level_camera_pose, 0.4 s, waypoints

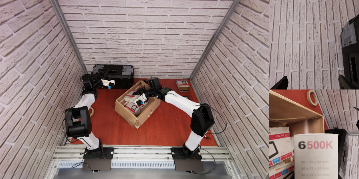R 16 668 475, -83 53 18, -42 -81 41, 37. L -190 568 619, 58 -4 81, -3 100 7, 77. Camera 893, 1 78 63, 100 -2 0
R504667369417553518458419541037 L452642405558496581497600507077

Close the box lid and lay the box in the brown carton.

R504670368417554515456421542035 L452642405558496582497600506078
